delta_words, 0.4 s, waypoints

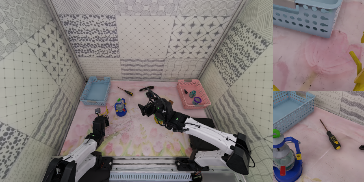R 60 615 410, -54 38 75, 81 0 58, 85. L -253 799 400, -22 47 85, 97 -1 25, 4. Camera 886, 1 77 63, 100 -1 0

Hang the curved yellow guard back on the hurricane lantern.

R right 0 tipaway 0 L right 18 up 6 near 53 tipnear 3 tipleft 2 close 4
